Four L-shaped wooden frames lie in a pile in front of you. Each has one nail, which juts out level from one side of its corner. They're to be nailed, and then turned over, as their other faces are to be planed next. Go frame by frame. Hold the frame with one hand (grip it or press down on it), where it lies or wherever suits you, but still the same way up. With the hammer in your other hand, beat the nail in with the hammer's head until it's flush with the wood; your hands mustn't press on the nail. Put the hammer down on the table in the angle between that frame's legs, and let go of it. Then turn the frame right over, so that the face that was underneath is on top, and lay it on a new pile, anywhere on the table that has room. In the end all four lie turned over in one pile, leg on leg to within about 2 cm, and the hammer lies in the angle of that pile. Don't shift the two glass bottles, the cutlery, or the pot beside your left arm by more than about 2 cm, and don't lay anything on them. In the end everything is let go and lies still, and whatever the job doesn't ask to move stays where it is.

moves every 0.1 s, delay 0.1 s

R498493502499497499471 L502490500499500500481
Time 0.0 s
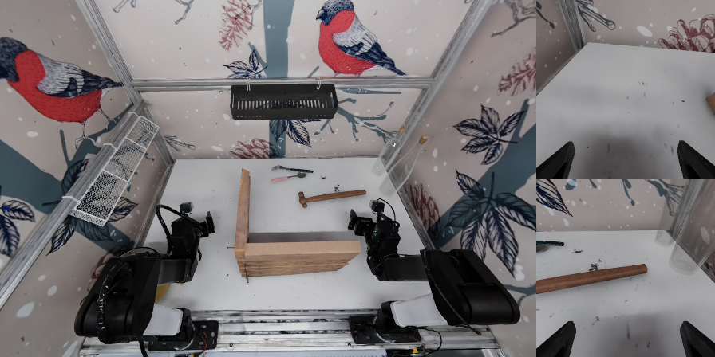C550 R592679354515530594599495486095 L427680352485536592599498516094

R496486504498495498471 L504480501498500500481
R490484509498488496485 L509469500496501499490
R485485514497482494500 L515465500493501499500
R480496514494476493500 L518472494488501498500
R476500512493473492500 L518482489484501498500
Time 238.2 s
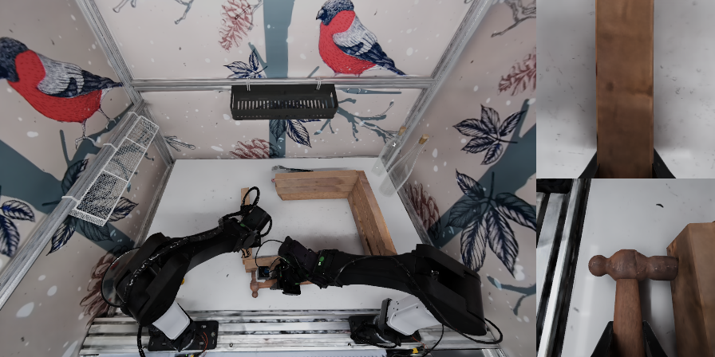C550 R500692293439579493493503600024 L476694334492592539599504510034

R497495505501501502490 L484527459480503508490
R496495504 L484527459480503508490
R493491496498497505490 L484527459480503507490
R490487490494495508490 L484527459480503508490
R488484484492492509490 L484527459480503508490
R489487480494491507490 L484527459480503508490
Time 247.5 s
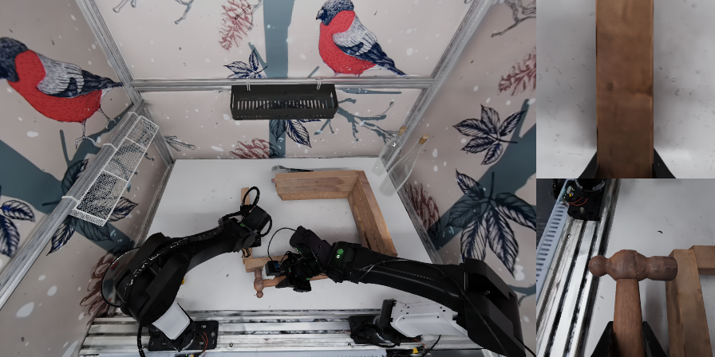C550 R505675292434574489487503599024 L476694334493591540599503511034

R526484524498497500490 L499502497
R526483530499498501490 L499502497
R522485530499496502490 L499502497
R519488529499495502490 L499502497
R514495530498494502490 L499502497
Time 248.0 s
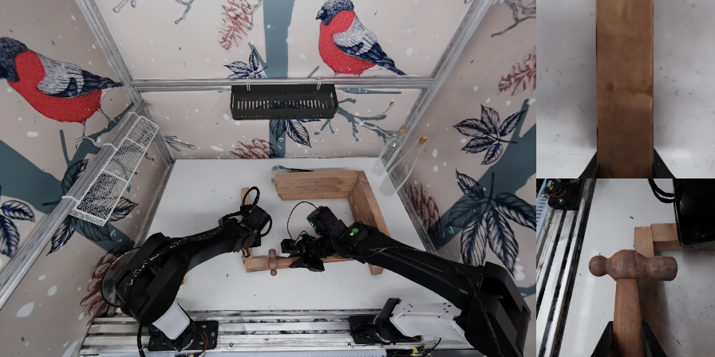C550 R516670307433574495492500600024 L476694334493591540599503511034

R512500531496495501490 L499502497
R508503532496495502490 L499502498
R504503533496496502490 L499502497
R498505533496496503490 L499502498
R495506534496496503490 L499502498
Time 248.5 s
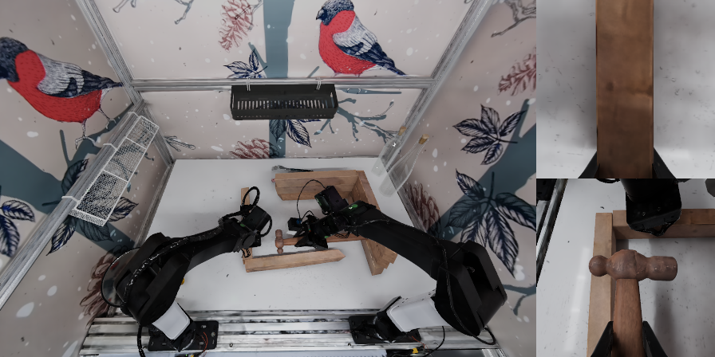C550 R520672324434575496494499600024 L476694334493591540599503511034

R491511532496497503490 L499502498
R489515531495497504490 L499502498
R486522526496498504490 L499502498
R483526525496499504490 L499501498
R481530521497499504490 L499501498
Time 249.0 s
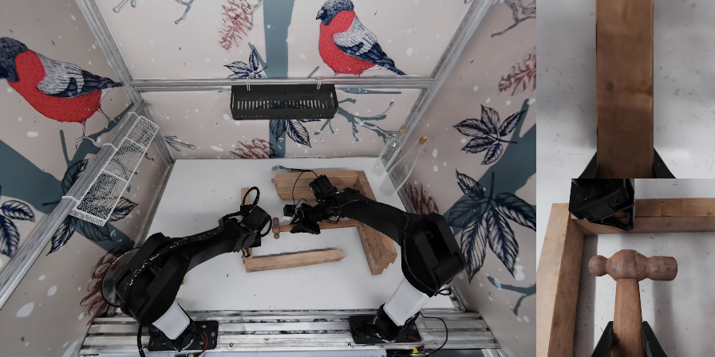C550 R517681337434575496494500600024 L476694334493591540599503511034

R479531521497500505490 L499502498
R478525514497500505490 L499501498
R476519506497500504490 L499501498
R479514500498499504490 L499501498
R484516499498498504490 L499501498
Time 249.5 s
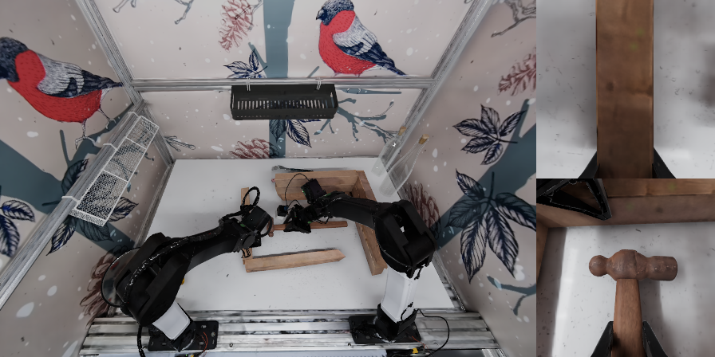C550 R512691343433574497495500600024 L476694334493591540599504511034

R492521499497499502490 L499501498
R498527497495499501490 L499502498
R500529493494499500490 L498501498
R501529492493499500490 L499501498
R501522492494499500528 L499501498
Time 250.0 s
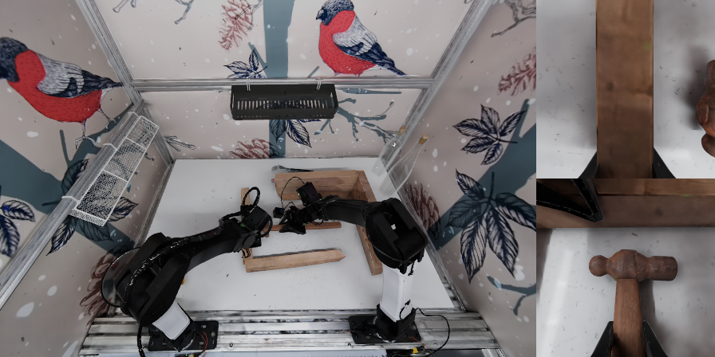C550 R509697345431572499495497600024 L476694334492591540599504511034

R501514493494499501528 L499501499
R501509492494499500524
R505511489492500498500
R506504491491500497500
R506497494491500497500
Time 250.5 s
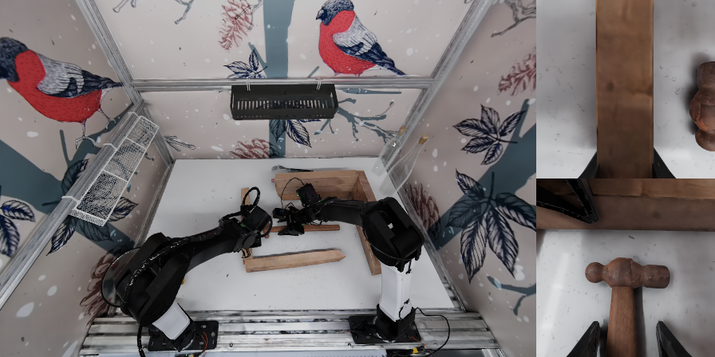C550 R507696346429570500494494600051 L476694334492591540599504511034

R506494495492500496500
R507491493492500496500
R509493489491500496500
R510494489491500496500
R509495489492500496500
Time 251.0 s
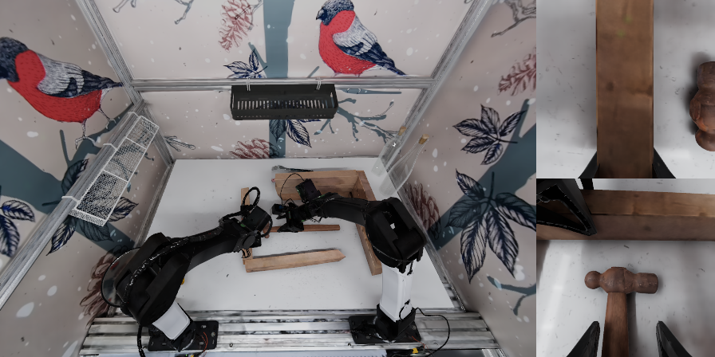C550 R507691347428570500494495600051 L476694334492591540599504511034

R508496489492500496500
R508496489492500496500
R508496490492500496500
R509497490492500496500
R509500490492500496500
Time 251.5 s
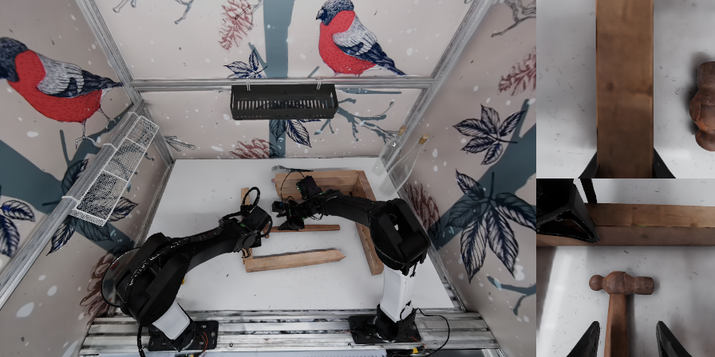C550 R507687347428570500494495600051 L476694334492591540599504511034

R509503490492500496500
R508505490492500496500
R508505490493500497500
R508505491493500497500
R507505491493500497500
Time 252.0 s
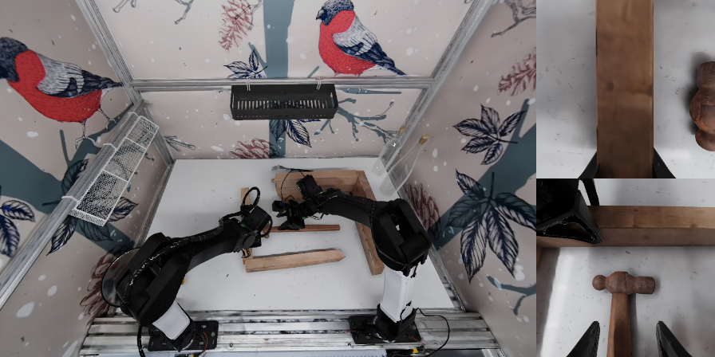C550 R507687346429570498494497600051 L476694334492591540599504511034

R506504493494500497500
R504503495496500498500
R503504496
R501504497
R500503499
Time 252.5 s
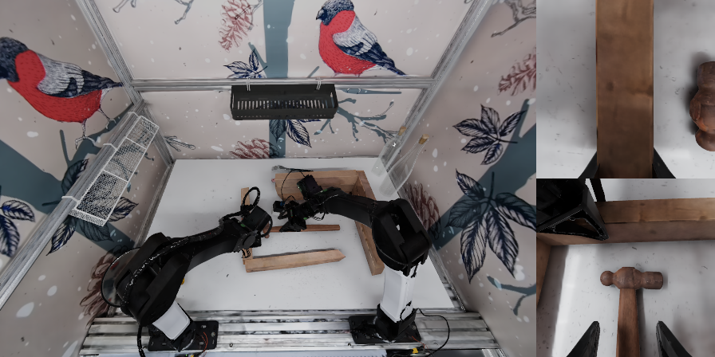C550 R508687345430572495494502600051 L476694334492591540599504511034

R500503499
R500503499
R500503499
R500503499
R500503499
R500502500
R500503499
R500502500
R500502500
R501502500
R500502500
R500502499
R500502499
R501502500
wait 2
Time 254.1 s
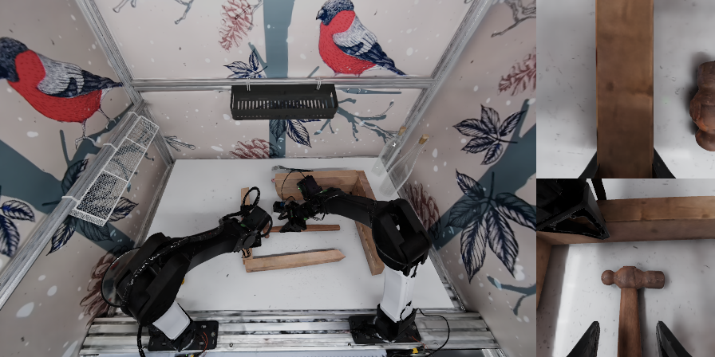C550 R509687344430572495494502600051 L476694334492591540599504511034

hold
R504488501497502501524
R508476502494505502524
R514471504489510504512
R518465507486514506500
R519462506485517507500
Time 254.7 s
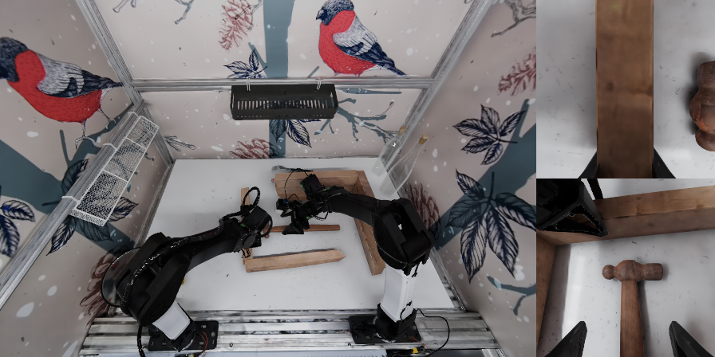C550 R513685345429570493502512599075 L476694334492591540599504511034

R519461505484518508500
R517462502482518508500
R516466499481518508500
R517469497479518507500 L503488502501500495490
R517469495479518507500 L506475503503500491490
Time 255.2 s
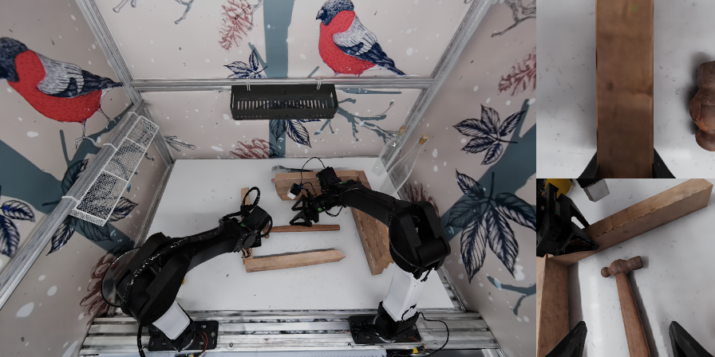C550 R521676348422563498523532592075 L476694334492591540599504511034

R517468495479518507500 L510463505504501488490
R517468495479518507500 L514452506506501484490
R517469496479518507500 L514454508507501486490
R517470496479518507500 L514459513509500488490
R518470496479518508500 L513464518511500490490
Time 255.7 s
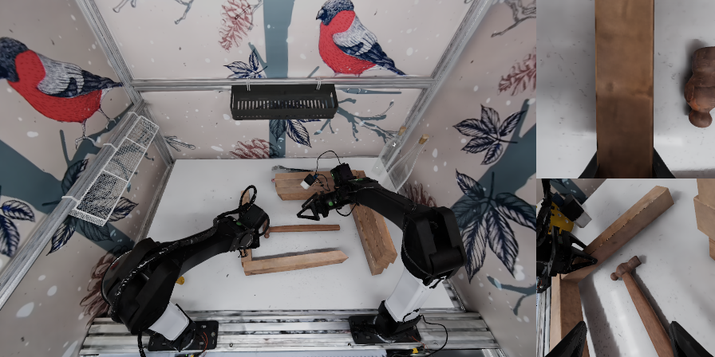C550 R529668349417556502539555574075 L476691330498594533600499510034

R518470496480518508500 L512466520513499491490
R517469496480517508500 L512467521513499491490
R517470496480517507500 L511467521513499491490
R517470497480517507500 L511468521513499492490
R518470497480518507500 L509471521513499494490
